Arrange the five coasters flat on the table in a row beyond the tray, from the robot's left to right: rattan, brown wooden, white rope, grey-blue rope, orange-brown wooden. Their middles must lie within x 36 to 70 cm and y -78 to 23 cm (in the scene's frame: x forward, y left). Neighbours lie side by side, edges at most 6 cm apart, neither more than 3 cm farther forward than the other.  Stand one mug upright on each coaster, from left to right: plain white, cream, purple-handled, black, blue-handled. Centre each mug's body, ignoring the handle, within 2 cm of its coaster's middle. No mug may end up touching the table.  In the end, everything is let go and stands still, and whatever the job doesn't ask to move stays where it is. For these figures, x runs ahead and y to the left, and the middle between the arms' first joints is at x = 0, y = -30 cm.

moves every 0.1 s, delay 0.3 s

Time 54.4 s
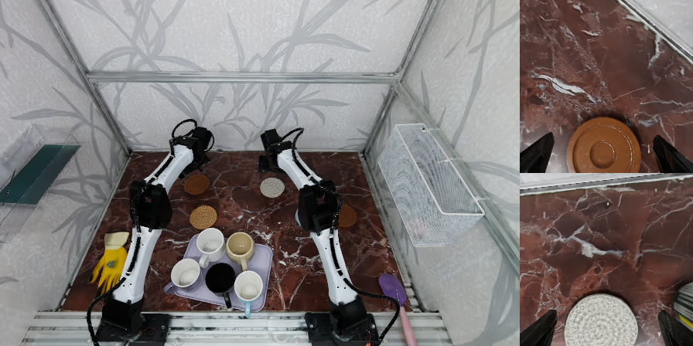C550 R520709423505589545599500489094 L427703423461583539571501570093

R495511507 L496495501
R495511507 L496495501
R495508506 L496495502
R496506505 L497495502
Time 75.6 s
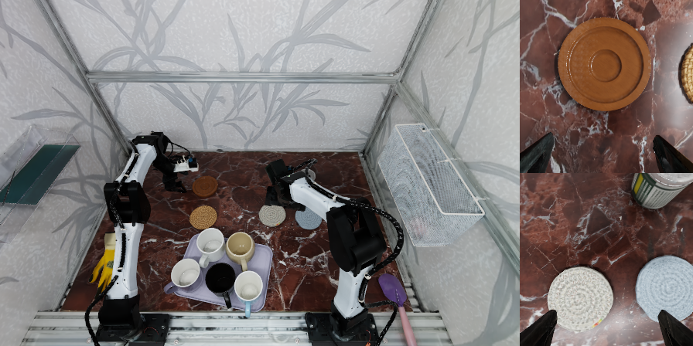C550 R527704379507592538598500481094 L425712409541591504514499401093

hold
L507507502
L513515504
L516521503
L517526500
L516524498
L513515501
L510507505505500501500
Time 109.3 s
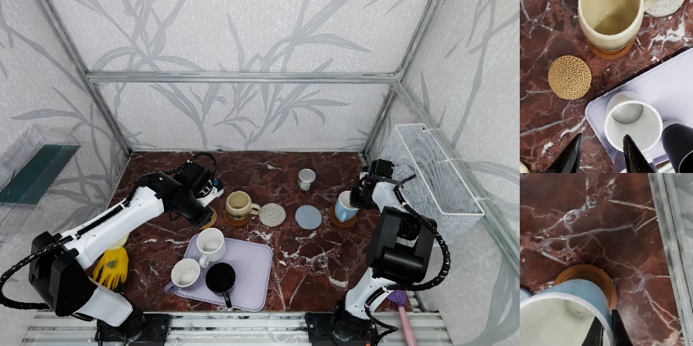C550 R595702377509591539598500479009 L458681350516596525576504435039

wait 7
R500501499499500500524 L494505493
R500501499499500500524 L489509485
R500501499499500499519 L490518486
R501502499 L494518492
R501487498 L500515503504500497500
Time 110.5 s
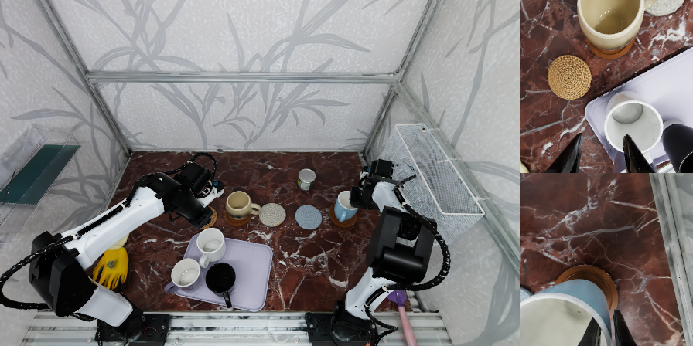C550 R595702377508591540598501479032 L457684349515596523576504435039

R502473498 L503512507504500497500
R496459496499498499500 L504504508504500497500
R490451494500497499500 L503499506504500497500
R490463490499497499500 L501499504
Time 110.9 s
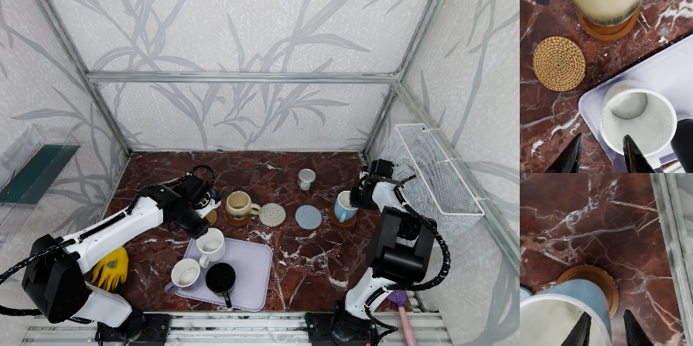C550 R595699378508592539598501479032 L455691346514596522576504435039

R478473483499493499508
R468484479499489499508
R459488476498486499505
R456491474498485500500
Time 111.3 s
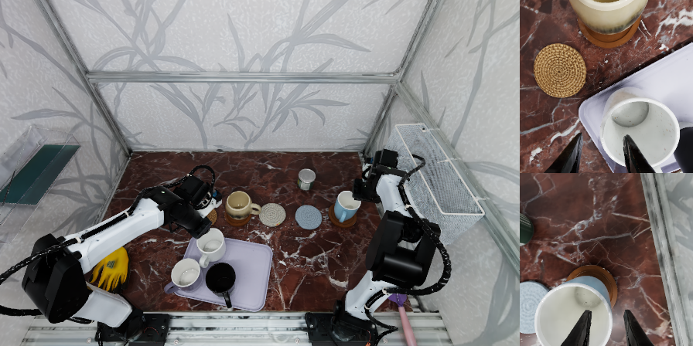C550 R593690377507591540598501481036 L456692347515596524576504435039

R457492475499485500500 L500498499
R458493475499485500500 L500497499
R458493475499485500500 L501497500
R458493476499485500500 L501497500
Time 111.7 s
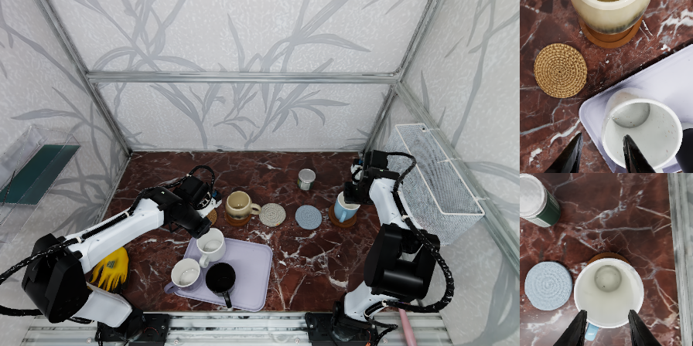C550 R579688371501592540600500497040 L456692347515596525576504435039

R458494475499485500500
R459494474499485500500
R459494474499485500500
R460494474499486500500
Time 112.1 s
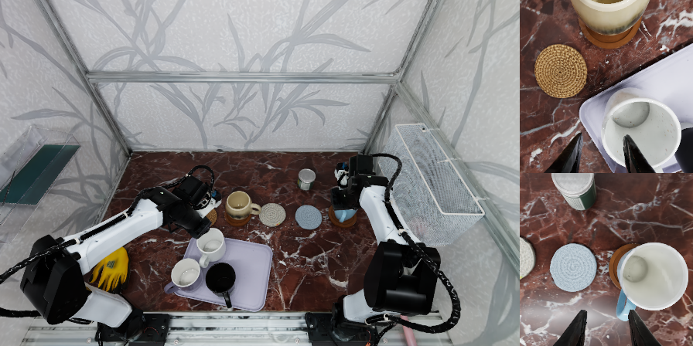C550 R566686365495592540599500512040 L456692347516595525576504435039

R460495474499486500500
R461496473499486500500
R462496473499487500500
R463496474499487500500
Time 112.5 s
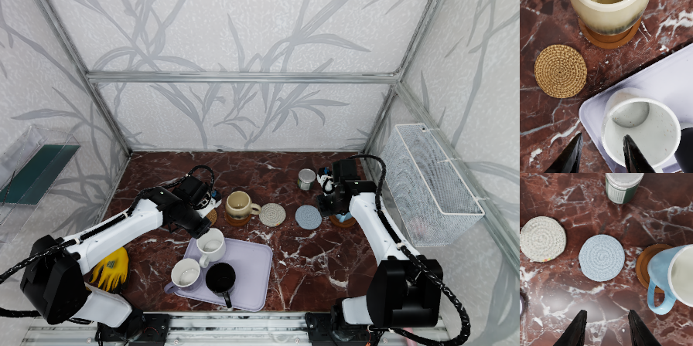C550 R552685359488592538596500529040 L456692347516595525576504435039

R464496474498488500500
R468496476498490500500
R478497480498493499500
R483497483499495499500
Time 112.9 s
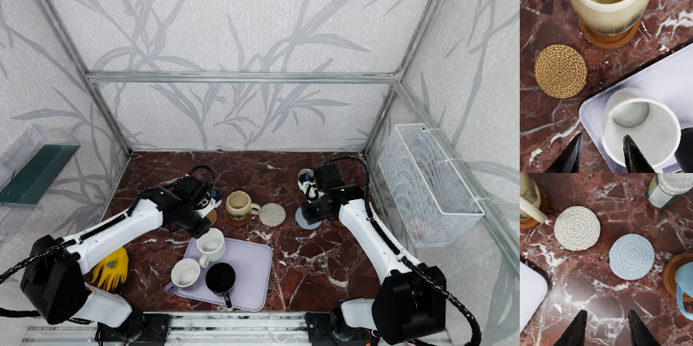C550 R540684354482592536590500543040 L456692347516595525576504435039

R487496485500496499500
R487495486500496499500
R490495487500497499500
R493496489500498499500
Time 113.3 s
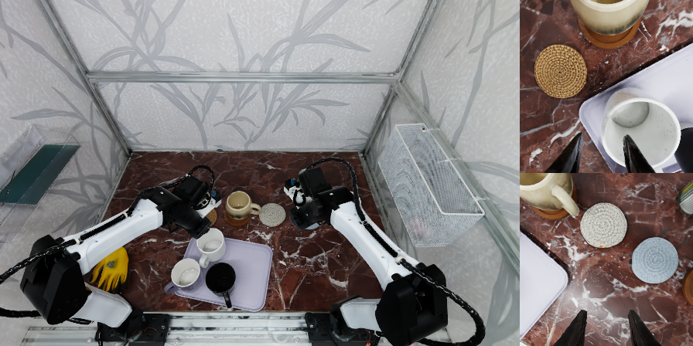C550 R531684349478592532585502552040 L456692347516595525576504435039

R495495491
R495495491501499499500
R495495491501499499500
R495495491501498499500
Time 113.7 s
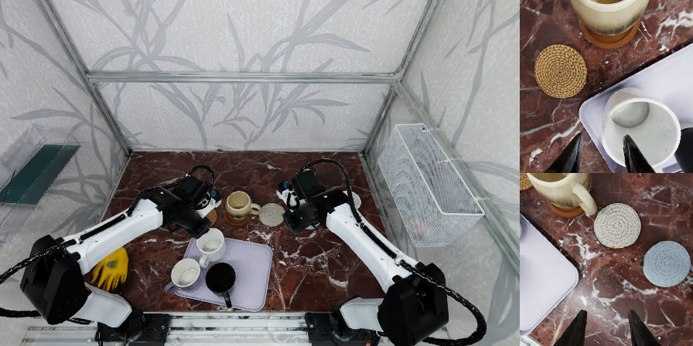C550 R527684347477592531583502556040 L456692347516595525576504435039

R497495493
R500494494
R502495496
R503495496
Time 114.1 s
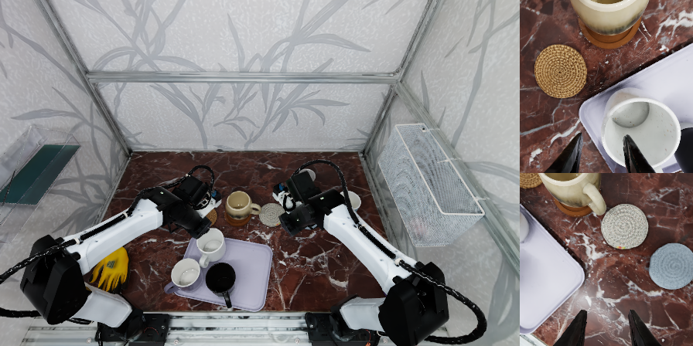C550 R525684346476592530581502558040 L456692347516595525576504435039

R503494496
R503495496
R503495497
R502496498
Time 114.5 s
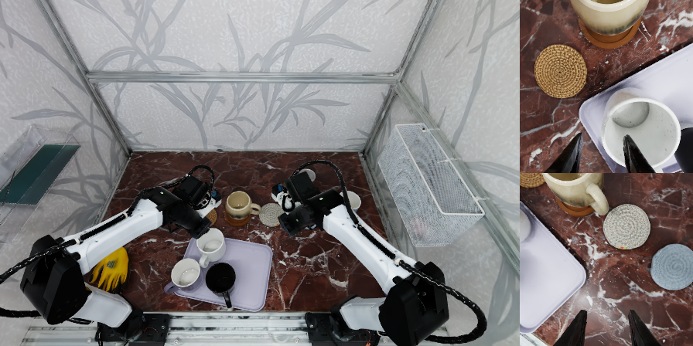C550 R525684346476592530581502558040 L456692347516595525576504435039

R501498499
hold
hold
hold
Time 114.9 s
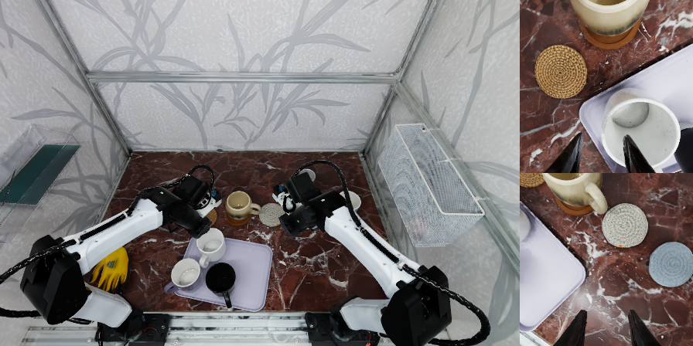C550 R526683345477592531582501557040 L456691347516595525576504435039

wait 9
L500512504
L501524508502500499500
L501535507
L498544504
L497539501498500501500
L497532501
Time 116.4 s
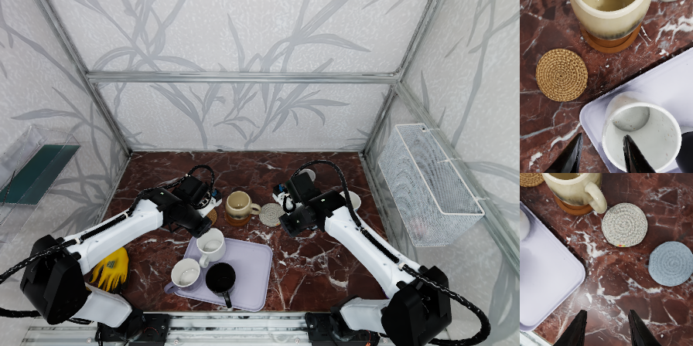C550 R526683345477592531582501557040 L456696348517595527576505435039

L498522500498500501460
L497517497497500502460
L497515497497500502483
L495514498497500503494
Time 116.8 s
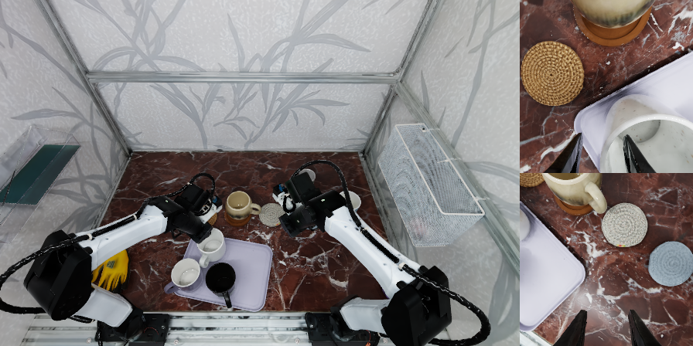C550 R526683345477592531582501557040 L456702348518595526576504435012

L497503499497500503494
L498491500497500503494
L500486502498500503494
L503482506
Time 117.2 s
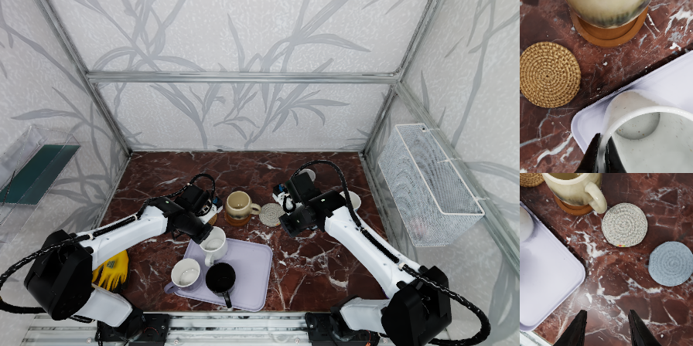C550 R526683345477592531582501557040 L456701348518595525576503435007

L504488507
L503494505
L502500503
L502501503
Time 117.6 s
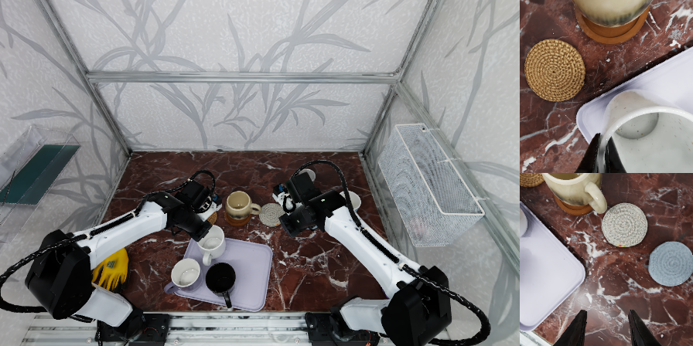C550 R526683345477592531582501557040 L455697348515596525576504435007

L503500505
L504500506
L504499506
L504498505
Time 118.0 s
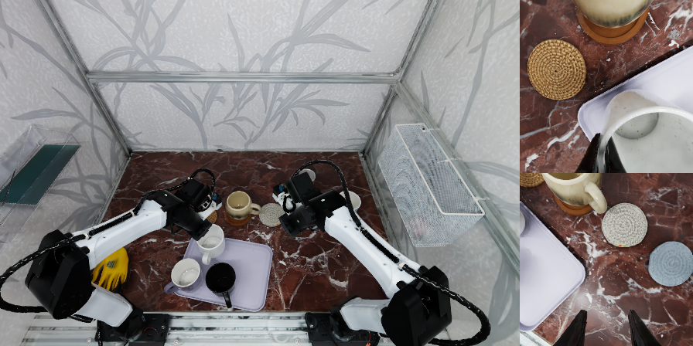C550 R525683345477592531582501557040 L455697348514596523576504435007

L504497505502500498494
L503498504
L502498503
hold
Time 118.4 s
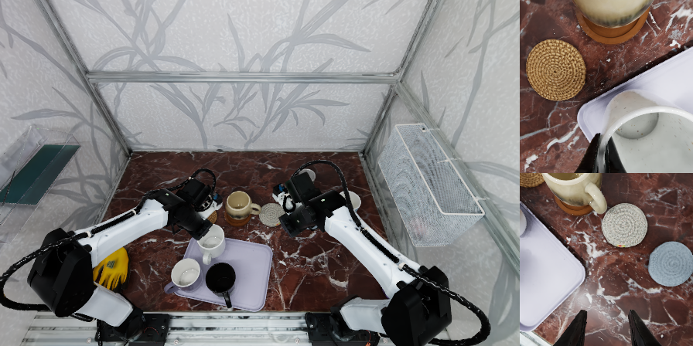C550 R525683345477592531582501557040 L455697349515596524576504435006

hold
hold
hold
L496501513500496500494
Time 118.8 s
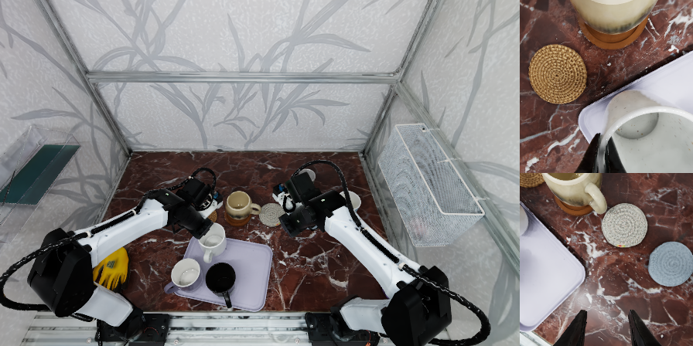C550 R525683345477592531582501557040 L456697349515596525576505435006

L491501527499492500494
L484501537499488500494
L477501539500486500494
L473501534499487501494
L472501532499487501494
L470501532499487501494
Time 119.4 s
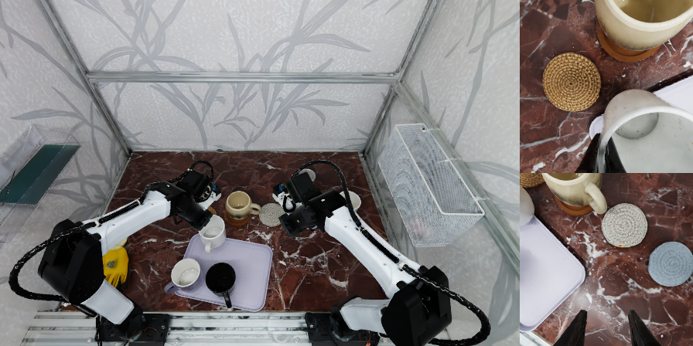C550 R525683345477592531582501557040 L451697361513596526583504444006

L470501528498487501494
L477502517498490501494
L481504514498491501494
L484506511498492501494
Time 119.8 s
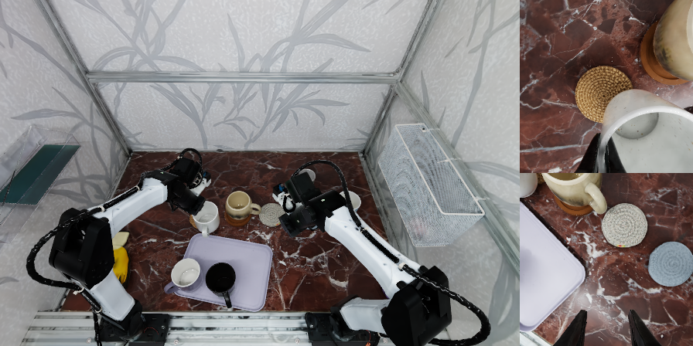C550 R525683345477592531582501557040 L443696373510595529589504456006

L485507514498492501494
L486506513498493501494
L489508507499494501494
L493510502499496501494
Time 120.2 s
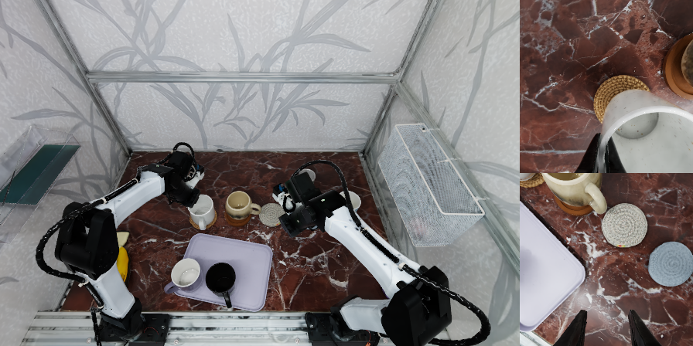C550 R525683345477592531582501557040 L440697377508595529592504460006

L495512498499497501494
L495515498499497501494
L494517496498497501494
L496515493497498501494
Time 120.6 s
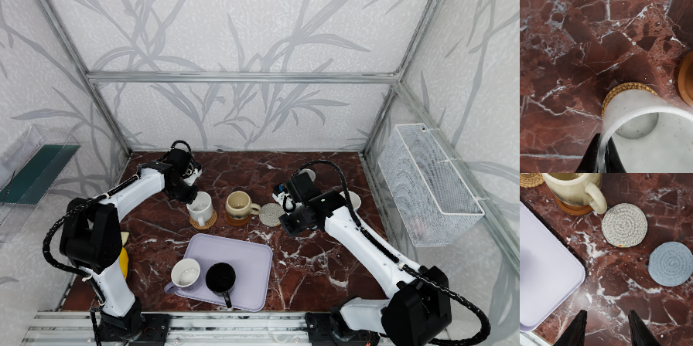C550 R525683345477592531582501557040 L438698381507595530593505463006

L497511491497498501494
L498509492497498501494
L497508492497498501494
L497508492497498501494
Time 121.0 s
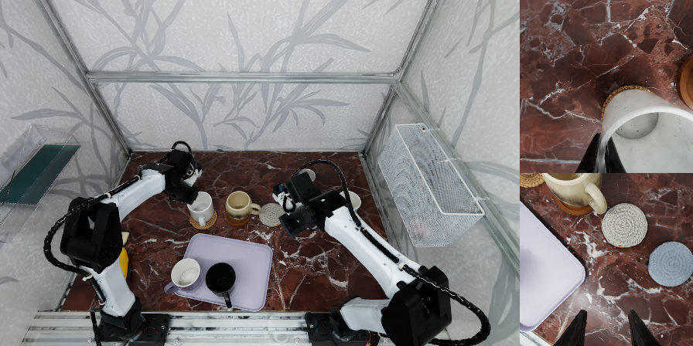C550 R525683345477592531582501557040 L438699381507595530593504464006

L496508493497498501494
L497508492497498501494
L496508492497498501494
L497508493
L497506494
L498505495
L498505496
L498505496
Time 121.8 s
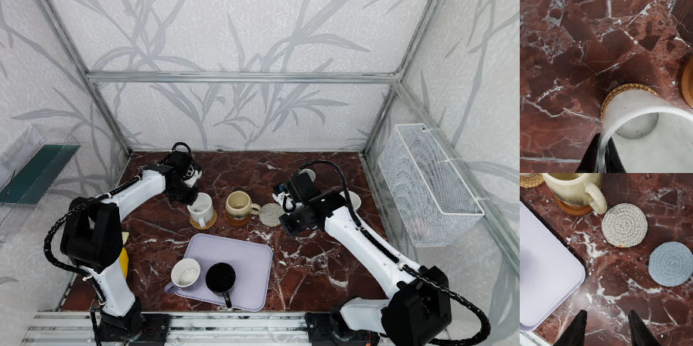C550 R525683345477592531582501557040 L438700380507595530593504465006

L498504496
L498504496
L498504496
L499504496
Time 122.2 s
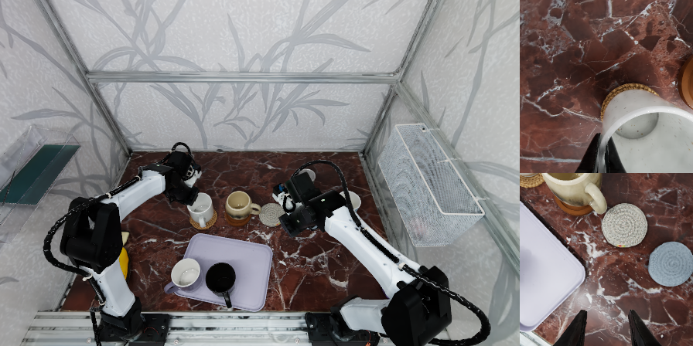C550 R525683345477592531582501557040 L438700380507595530594504465006

L499504496
L499504496
L498504496
L499504496
L499504496
L499504497
L498503497
L499503497
L499503497
L499503497
L499503498
L499503498
L499503498
L500503498
L500503498
L500503498
L499502498
L499503498
L499502498
L499503498
R491500493 L500502498499500500526
R481500486498500500500 L500502498499500500526
R472499479 L500500500500500500519
R471499477496503500500 L503487511507500498500
